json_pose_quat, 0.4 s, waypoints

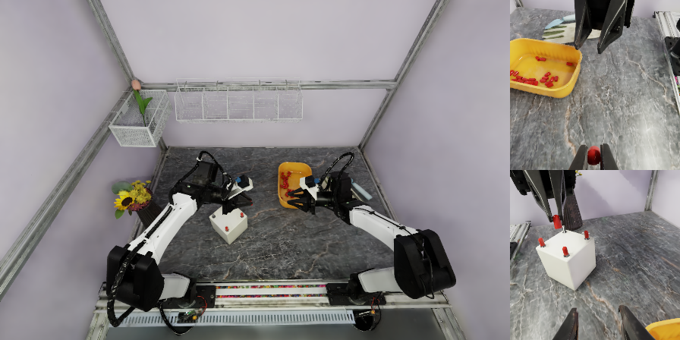R 293 -82 188, 18 96 -23, 98 -20 -5, 35. L 264 81 218, 10 -84 -53, -99 -12 1, 9. Camera -124 60 877, 63 -1 -78, -2 -100 0
{"right": {"position": [0.293, -0.082, 0.188], "rotation": [0.410, -0.616, -0.484, -0.466], "gripper": 0.035}, "left": {"position": [0.264, 0.081, 0.218], "rotation": [0.327, 0.656, -0.577, 0.361], "gripper": 0.009}}

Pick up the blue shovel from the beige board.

{"right": {"position": [0.352, -0.237, 0.171], "rotation": [0.270, -0.782, -0.412, -0.382], "gripper": 0.036}, "left": {"position": [0.255, 0.214, 0.196], "rotation": [0.183, 0.823, -0.412, 0.345], "gripper": 0.004}}
